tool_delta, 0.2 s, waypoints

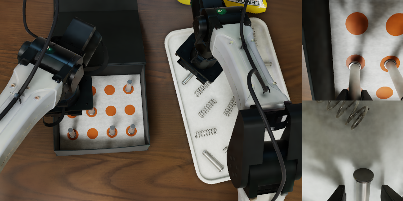R 192 853 287, 0 100 -2, 76 -2 -66, 29. L -84 786 182, 0 100 -1, 100 0 9, 10. Camera 872, 10 96 24, 99 -11 0

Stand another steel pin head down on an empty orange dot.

R499500501500500499501 L500500504501500500490
